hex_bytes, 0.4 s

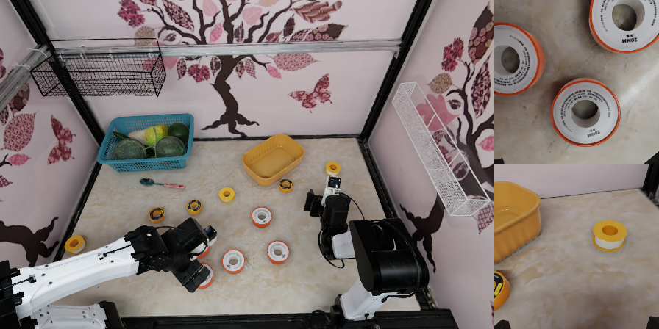R 248 779 521, 12 34 93, 99 4 -14, 88. L -167 772 277, 17 97 20, 71 2 -70, 88. Camera 875, -1 76 64, 100 2 0

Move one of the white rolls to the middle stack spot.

8008008008008008000007EF81F8797ED7EF804000
